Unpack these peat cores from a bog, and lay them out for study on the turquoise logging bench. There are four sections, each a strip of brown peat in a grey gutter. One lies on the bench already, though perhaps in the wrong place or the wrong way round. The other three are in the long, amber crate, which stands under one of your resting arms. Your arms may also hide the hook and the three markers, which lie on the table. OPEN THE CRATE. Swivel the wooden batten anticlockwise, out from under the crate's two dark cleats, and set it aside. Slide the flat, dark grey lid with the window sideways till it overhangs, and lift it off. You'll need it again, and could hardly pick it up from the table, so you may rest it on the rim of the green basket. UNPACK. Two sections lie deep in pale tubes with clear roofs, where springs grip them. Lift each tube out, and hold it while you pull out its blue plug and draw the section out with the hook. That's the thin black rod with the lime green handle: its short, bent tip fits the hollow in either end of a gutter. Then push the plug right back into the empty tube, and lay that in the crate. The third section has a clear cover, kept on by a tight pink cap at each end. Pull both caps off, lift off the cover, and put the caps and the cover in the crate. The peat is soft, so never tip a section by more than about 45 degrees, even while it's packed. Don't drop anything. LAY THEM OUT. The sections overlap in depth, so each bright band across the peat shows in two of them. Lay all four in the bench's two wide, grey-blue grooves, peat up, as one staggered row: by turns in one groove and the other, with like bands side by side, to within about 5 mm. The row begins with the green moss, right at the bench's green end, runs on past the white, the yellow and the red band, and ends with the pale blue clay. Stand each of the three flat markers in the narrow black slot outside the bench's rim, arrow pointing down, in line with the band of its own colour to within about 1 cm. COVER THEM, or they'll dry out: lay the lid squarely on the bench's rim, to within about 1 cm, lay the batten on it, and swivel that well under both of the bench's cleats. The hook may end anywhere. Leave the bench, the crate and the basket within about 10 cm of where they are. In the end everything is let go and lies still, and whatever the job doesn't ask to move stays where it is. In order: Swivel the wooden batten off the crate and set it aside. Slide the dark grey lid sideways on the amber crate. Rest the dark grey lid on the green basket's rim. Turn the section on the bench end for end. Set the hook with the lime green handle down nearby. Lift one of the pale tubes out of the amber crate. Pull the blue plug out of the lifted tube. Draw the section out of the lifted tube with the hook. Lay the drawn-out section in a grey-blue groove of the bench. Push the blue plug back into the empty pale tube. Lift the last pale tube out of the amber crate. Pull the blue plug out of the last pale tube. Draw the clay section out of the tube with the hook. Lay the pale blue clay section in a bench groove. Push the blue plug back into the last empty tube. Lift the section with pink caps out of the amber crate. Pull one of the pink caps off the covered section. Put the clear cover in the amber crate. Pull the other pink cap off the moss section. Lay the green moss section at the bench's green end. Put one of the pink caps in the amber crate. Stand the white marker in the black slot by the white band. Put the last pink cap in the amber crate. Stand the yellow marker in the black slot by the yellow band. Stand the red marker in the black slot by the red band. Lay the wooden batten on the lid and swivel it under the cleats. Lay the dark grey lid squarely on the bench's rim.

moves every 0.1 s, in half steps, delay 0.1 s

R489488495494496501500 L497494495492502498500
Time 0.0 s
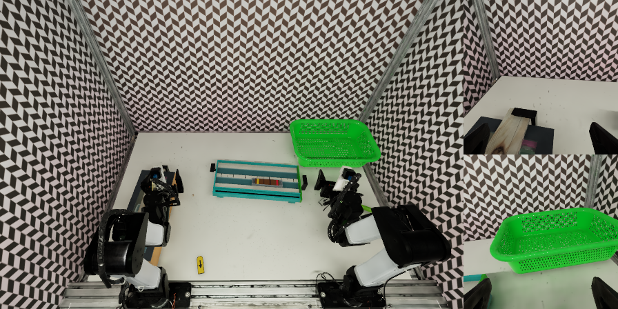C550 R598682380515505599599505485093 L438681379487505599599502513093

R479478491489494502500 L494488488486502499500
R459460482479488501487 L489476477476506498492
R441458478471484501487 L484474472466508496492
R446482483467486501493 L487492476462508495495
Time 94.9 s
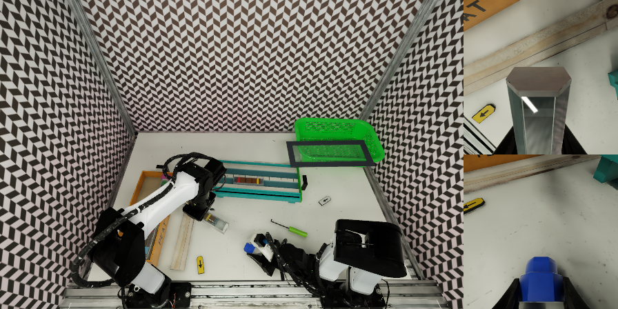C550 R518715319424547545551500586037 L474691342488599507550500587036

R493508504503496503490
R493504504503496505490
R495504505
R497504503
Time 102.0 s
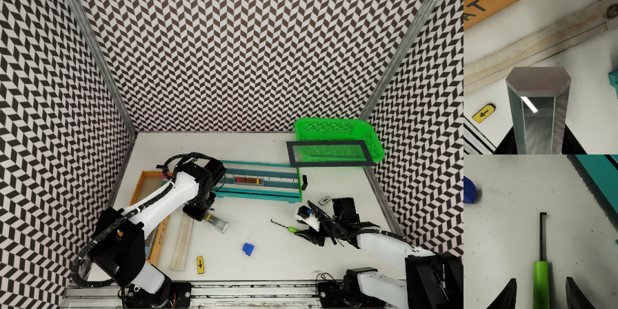C550 R562710337432566530540499592044 L474691342488599507550500587036

R501528504
R501522506
R501518506
R499518504
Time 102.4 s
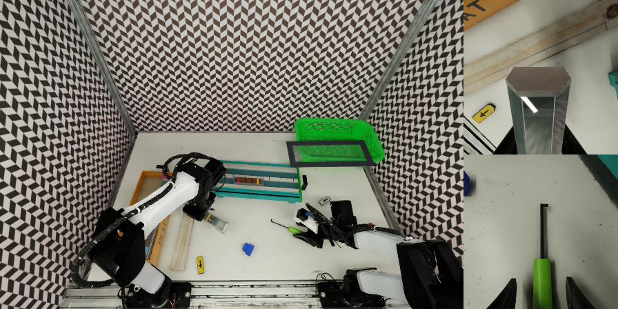C550 R562715337432567530540500592044 L474691342488599507550500587036

R500520502
R500520502
R500514502
R500508502
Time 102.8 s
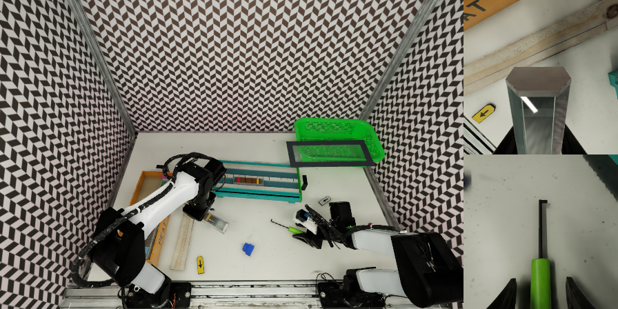C550 R562717337432566530540499592044 L474691342488599507550500587036

R500506500
R501506496
R501506494
R501506496
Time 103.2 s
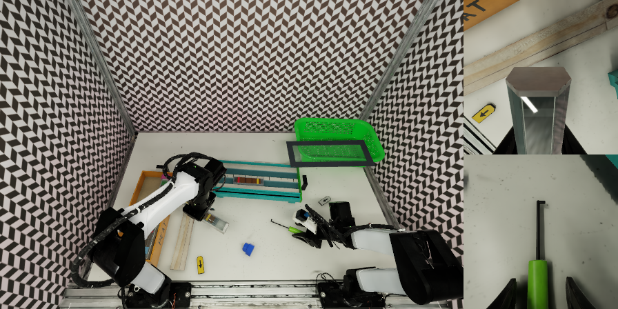C550 R561717338431566531540498592044 L474691342488599507550500587036

R501504496
R500504498
hold
hold
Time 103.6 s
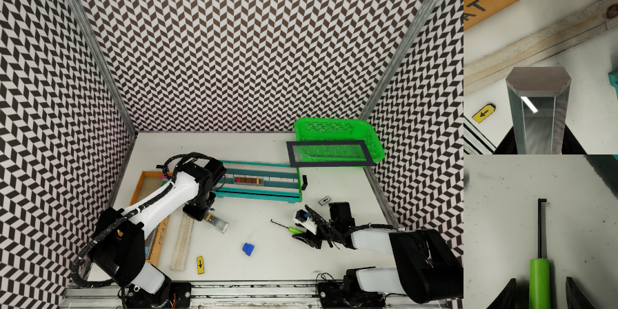C550 R561718337431566530540499592044 L474691342488599507550500587036

hold
R502502500500500498464
R502500500500500498464
R502500500500500500482
R500500500500500500492
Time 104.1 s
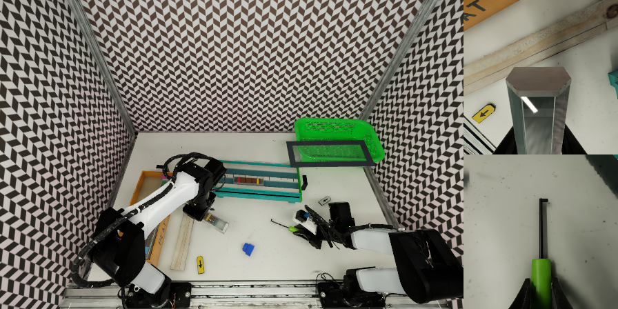C550 R561718337432566530540499592017 L474691342488599507550500587037

R500500500500500500492
R502500500500500500492
R500490500 L510500494497500495490
R500480500 L519500490494502490490
R495468495 L528502486491504486490
R487458493502502500490 L533502483490504483490
